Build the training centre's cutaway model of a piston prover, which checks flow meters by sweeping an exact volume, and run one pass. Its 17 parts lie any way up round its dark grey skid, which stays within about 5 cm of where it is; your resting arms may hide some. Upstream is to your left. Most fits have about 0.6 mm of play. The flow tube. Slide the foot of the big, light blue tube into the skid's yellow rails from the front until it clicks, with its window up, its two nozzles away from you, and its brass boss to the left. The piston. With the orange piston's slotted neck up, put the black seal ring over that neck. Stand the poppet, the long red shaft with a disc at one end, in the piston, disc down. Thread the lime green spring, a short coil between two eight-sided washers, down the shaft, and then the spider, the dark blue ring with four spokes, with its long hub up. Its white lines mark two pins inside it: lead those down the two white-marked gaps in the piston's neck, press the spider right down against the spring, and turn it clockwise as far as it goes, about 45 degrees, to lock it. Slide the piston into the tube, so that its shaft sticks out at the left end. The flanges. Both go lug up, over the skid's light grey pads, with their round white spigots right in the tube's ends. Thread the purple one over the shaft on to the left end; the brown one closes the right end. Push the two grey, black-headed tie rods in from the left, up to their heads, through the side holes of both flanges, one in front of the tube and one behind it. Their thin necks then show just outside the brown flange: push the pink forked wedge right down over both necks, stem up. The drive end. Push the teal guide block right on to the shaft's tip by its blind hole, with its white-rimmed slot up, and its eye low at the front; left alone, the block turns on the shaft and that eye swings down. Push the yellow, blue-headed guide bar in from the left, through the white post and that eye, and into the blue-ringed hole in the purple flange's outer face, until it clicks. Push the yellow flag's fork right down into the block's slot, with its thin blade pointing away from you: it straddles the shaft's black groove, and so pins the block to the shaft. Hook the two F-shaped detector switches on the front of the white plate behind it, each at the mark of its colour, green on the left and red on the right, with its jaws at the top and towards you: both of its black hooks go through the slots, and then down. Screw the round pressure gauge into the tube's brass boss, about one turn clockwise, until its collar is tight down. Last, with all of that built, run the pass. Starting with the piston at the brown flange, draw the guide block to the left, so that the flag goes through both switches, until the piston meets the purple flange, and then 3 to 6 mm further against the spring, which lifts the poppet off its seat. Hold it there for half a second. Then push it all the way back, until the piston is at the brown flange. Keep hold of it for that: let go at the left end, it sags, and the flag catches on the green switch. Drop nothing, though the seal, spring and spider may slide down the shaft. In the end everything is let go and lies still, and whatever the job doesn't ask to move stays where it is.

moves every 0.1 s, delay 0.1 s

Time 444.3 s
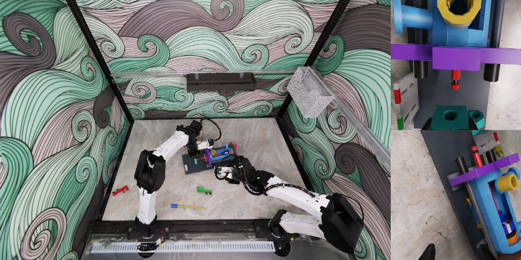C551 R535700345457572554521450584042 L499703369524597507524501403032

R494520491484496519500 L500525495498504499490
R496522491485497517500 L499525493497504500490
R498523491484497517500 L497519493496502501490
R495521490484496517500 L496513494497501502490
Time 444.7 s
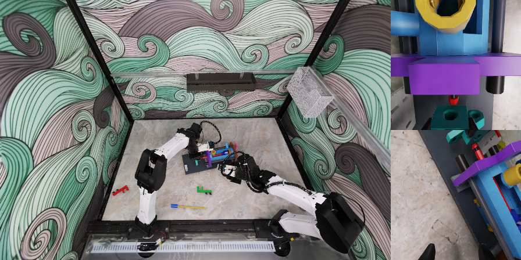C551 R535703346447570547528461588042 L500708369527596507519502402032

R496520491485496517500 L495509493497500502490
R495516490487496513500 L494508493497500502490
R495514488488496512500 L494508492496499502490
R496514488488496512500 L493509491496499503490
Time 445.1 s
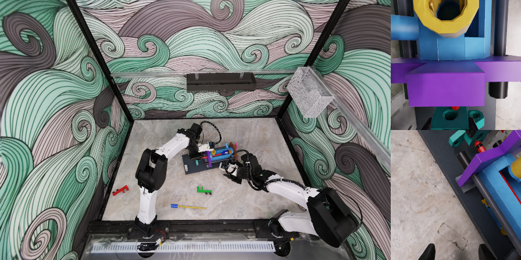C551 R535706347438567541532474591042 L500708369527596507518502402032

R499518489487497512500 L494508492496499502490
R499520488486497512500 L495505494497499502490
R498517488488497512500 L496503496
R497512487490497509500 L497501497
